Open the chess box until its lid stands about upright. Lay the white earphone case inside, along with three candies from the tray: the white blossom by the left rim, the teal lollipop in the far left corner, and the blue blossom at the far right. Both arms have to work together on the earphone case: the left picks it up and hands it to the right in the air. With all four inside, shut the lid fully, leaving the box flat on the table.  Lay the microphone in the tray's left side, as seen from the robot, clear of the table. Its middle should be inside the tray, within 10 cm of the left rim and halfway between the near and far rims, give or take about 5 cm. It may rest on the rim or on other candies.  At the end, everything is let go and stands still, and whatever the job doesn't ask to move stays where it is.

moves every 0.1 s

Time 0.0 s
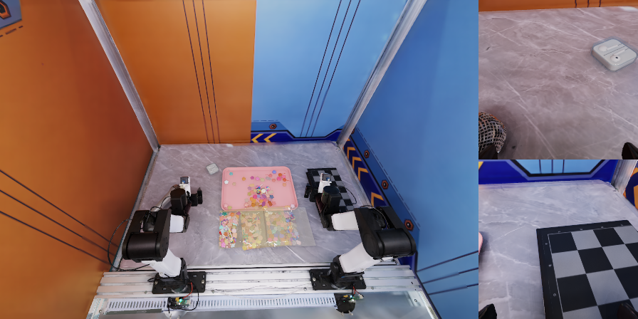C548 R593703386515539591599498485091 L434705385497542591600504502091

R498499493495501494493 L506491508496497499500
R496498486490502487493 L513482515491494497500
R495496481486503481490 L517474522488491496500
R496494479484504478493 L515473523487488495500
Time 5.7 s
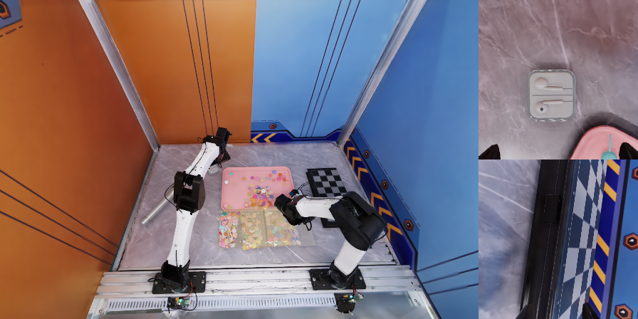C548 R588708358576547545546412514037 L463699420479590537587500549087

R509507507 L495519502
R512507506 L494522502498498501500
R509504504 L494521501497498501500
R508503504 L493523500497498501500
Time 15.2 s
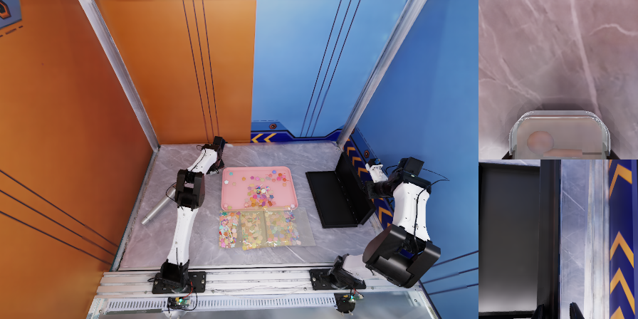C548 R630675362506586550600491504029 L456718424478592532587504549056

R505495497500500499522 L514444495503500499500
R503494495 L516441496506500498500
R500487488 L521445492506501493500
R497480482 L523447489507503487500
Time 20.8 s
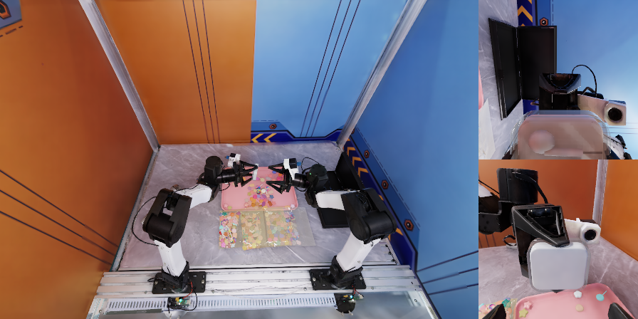C548 R527667377403497523522503597077 L516667381597506522506400501056

hold
hold
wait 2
R490499503
R481499505
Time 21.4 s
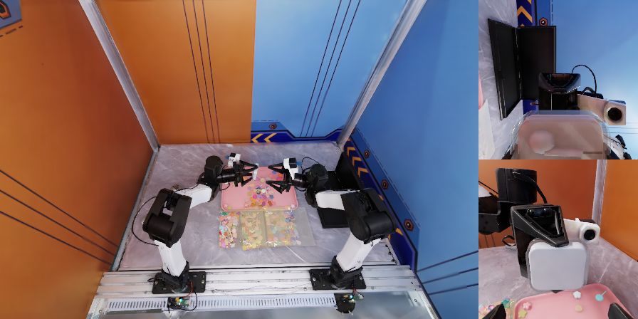C548 R526667378403497523523502597077 L516667381597506522506400501056

R480499505
R480503505
R484505506
R485505506
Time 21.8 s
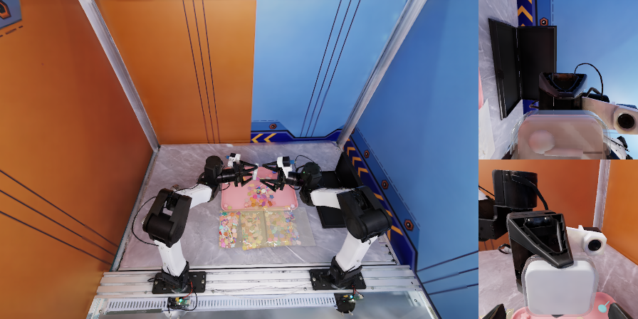C548 R520666379403496522522502598077 L516667381597506522506400502056

R488505505
R490504504
R490504503
R489503503
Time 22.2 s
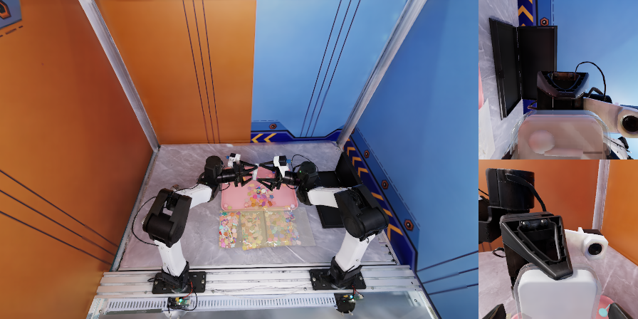C548 R517666380403496523523502597077 L516667381597506522506400502056

R489503503
R489504503
R492504502
R495504501
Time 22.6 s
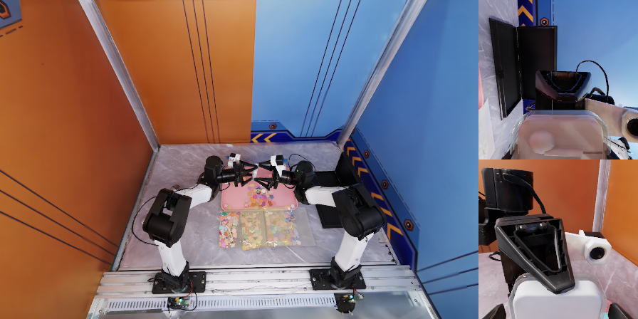C548 R515666381403497523523502597077 L516667381597506522506400502056

R497504501500500499495
R498504500500500500495
R497503500500500500492
R498503500500499500492
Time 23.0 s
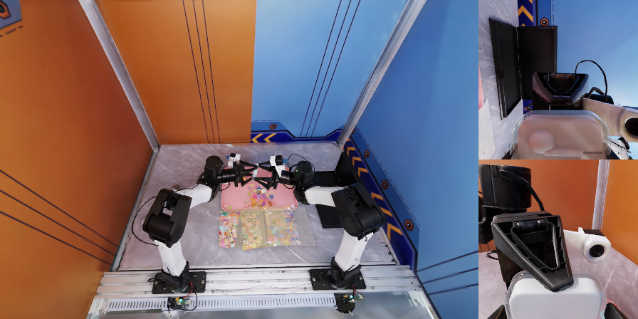C548 R515667381403497523523503597069 L516667381597506522506400502056

R498501499500499500492
R499499499501500500492
R500498499501500500492
R500498499501500500492
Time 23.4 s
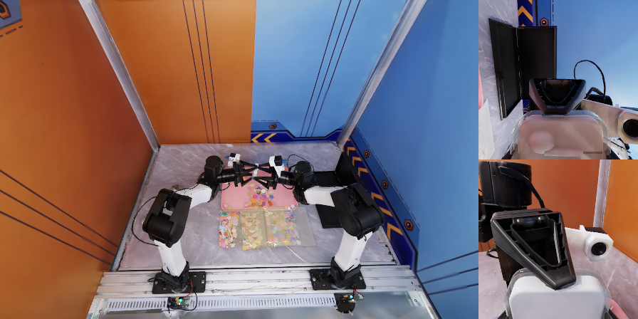C548 R514668381403497523523503597059 L516667381597506523506400502056

R501498500501500500492
R501498500501500500495
R501498500501500500495
R501498500501500500506
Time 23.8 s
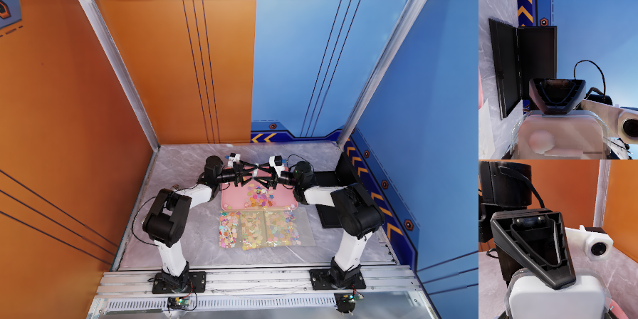C548 R514667381403497523523503597059 L516667381597506523506400502056

hold
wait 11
L500500499500500500526
L499500499500500500526
L499501499500500500516
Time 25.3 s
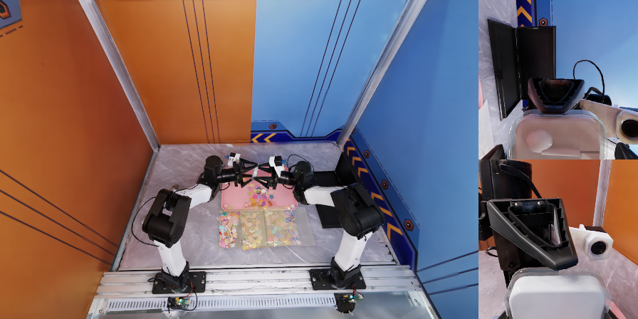C548 R514667381403497523523501597059 L516666381597506523506400501081

L498502500
R514500496 L484503500
R529501492 L469502500
R540506488499500495500 L457505498501501504500
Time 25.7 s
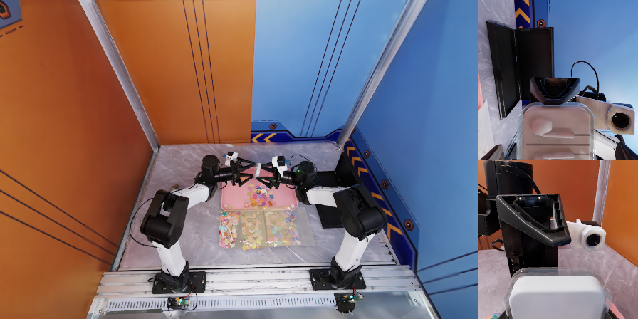C548 R519666380403497523523500597059 L511664382597505524505400499081

R545512486498500490500 L452511496502501508500
R541519483498498482500 L455519491503503514500
R539529481496498477500 L458527488502505518500
R539539480493497473500 L458530488502506521500
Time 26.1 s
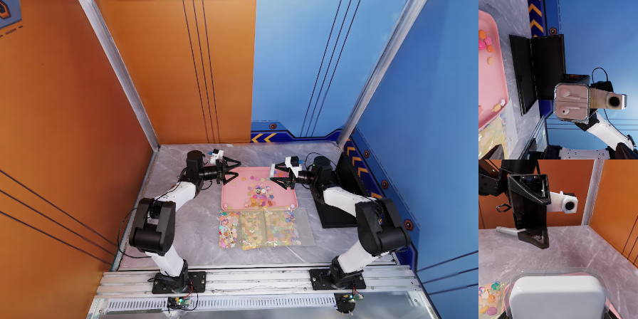C548 R533665378404511527526491596059 L496665383595515526517402493081

R539542481492497472500 L457529488503506521500
R541544478491497471500 L456530484503506522500
R542545473490497471500 L455532480502506521500
R543543470491498471500 L456531479501507521500
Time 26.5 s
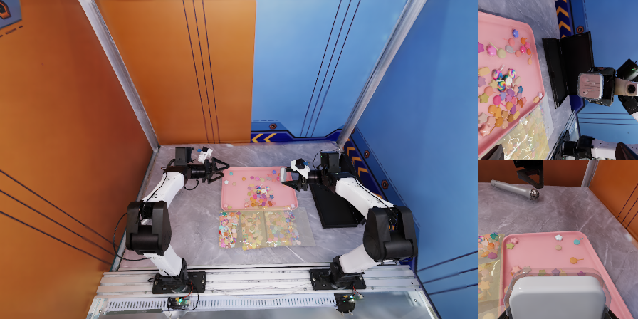C548 R546672377411536528524484596059 L481668382591532527537409483081

R542540469491498471500 L455532481501506522500
R543537470492498471500 L455535483500505522500
R543533472493497471500 L455538483499505522500
R544531473494498471500 L454537483499505522500
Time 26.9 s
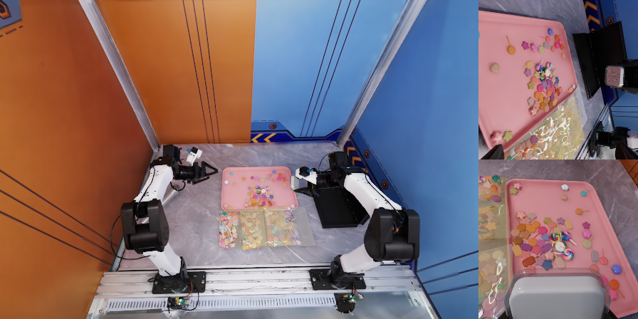C548 R559680372425561528519480596059 L466672380583549529555420475081

R544529473494498472500 L454534485500505521500
R544528474494498472500 L454532486500505521500
R545526476494499472500 L454531486500505521500
R545526477494499472500 L454530487500505521500
